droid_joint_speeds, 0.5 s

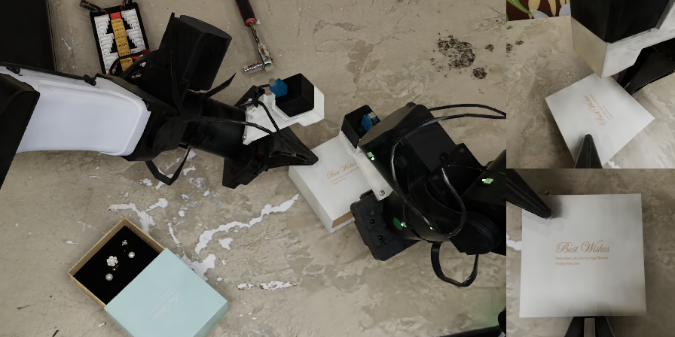R joints 35 58 17 -20 8 13, 191 -197 25, 45 16 -88, 32 -95 0, 12. L joints -45 126 73 7 48 38, 263 -133 48, -22 -85 -48, -97 25 0, 0. Camera -120 4 725, 49 -10 -87, -20 -98 0

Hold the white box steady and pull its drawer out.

[0.05, -0.21, -0.07, -0.16, 0.02, 0.05, 0.90, 0.00, 0.00, 0.00, 0.00, 0.00, 0.01, 1.00]
